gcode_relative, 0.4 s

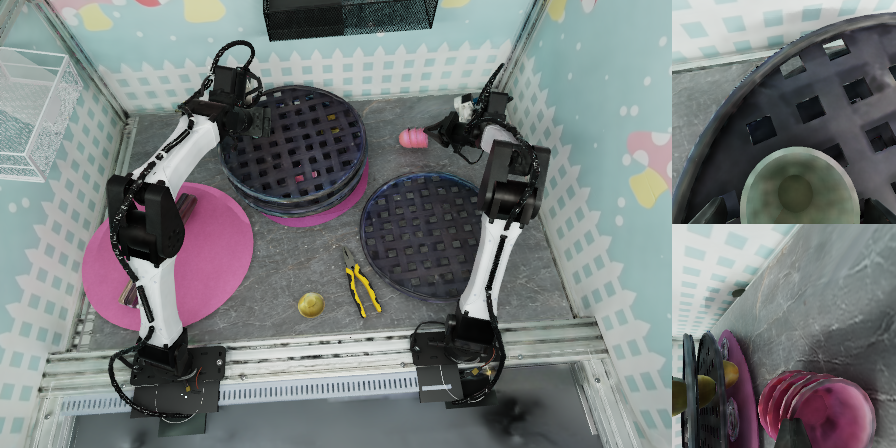R 562 -327 63, 58 65 -49, -9 -54 -83, 1. L 550 136 152, 64 -11 -76, -18 -98 -1, 78. Camera -139 -50 899, 46 -1 -89, -6 -100 -2

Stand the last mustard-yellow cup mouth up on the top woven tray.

T1 G91 G1 X-2.1 Y0.7 Z-1.1 A0.0 B0.4 C0.2 S0.0
T2 G91 G1 X-88.7 Y-20.7 Z16.5 A2.2 B3.2 C-11.0 S79.3
